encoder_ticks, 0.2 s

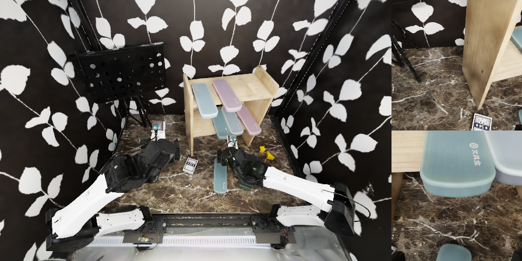R joints 54 72 52 -19 41 27, 291 -92 215, 87 8 -48, 10 -99 2, 85. L joints -58 57 85 -67 -48 -31, 215 188 389, 90 -7 -44, -7 -100 1, 88. Camera -138 79 887, 64 -2 -77, -1 -100 1
2666,2863,2639,1828,2519,2350,85,1393,2701,3016,1290,1507,1692,88

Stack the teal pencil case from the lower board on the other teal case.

2620,2855,2695,1821,2453,2293,85,1393,2701,3016,1290,1507,1692,88
